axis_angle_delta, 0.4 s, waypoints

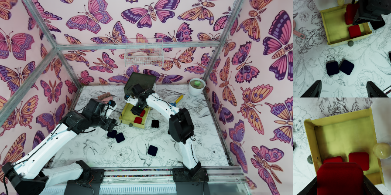R 378 13 131, 20 34 -92, 88 -48 1, 60. L 242 146 235, 46 -29 -84, -55 -84 -1, 66. Camera -126 -66 895, 63 1 -78, -1 -100 -2

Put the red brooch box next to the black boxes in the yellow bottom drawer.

right position: 2.0 6.0 -2.4; rotation: -0.02 0.09 1.00 8.6; gripper: 5.3
left position: -0.1 -0.2 0.6; rotation: -0.60 -0.54 -0.59 2.3; gripper: 6.5
